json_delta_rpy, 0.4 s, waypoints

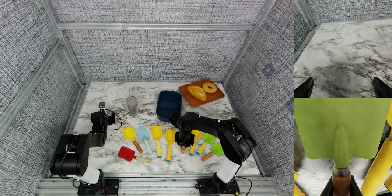R 206 -159 24, -15 -11 -98, -26 -95 15, 22. L 394 325 95, 90 14 -42, 11 -99 -11, 91. Camera -124 66 883, 63 -1 -78, -1 -100 1

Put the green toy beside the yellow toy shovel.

{"right": {"position": {"x": 2.1, "y": 10.8, "z": -7.7}, "rotation": {"roll": 2.6, "pitch": -0.1, "yaw": 0.2}, "grip": 0.38}, "left": {"position": {"x": 0.0, "y": 0.3, "z": 0.1}, "rotation": {"roll": 0.0, "pitch": 0.0, "yaw": 0.1}}}
